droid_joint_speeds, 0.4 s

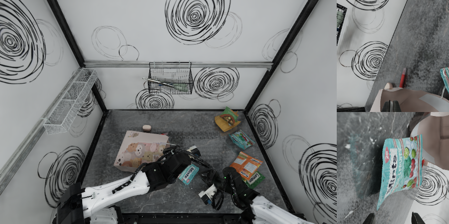R joints 31 52 8 9 -18 -105, 202 -120 79, 51 67 -54, 27 47 84, 38. L joints -64 79 60 -17 -44 35, 275 20 253, 88 -21 -43, -48 -39 -79, 4. Camera -75 64 892, 67 0 -74, 0 -100 1

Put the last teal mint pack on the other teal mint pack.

[0.04, 0.18, -0.04, 0.12, 0.04, 0.04, 0.59, 0.00, 0.00, 0.00, 0.00, 0.00, 0.00, 1.00]
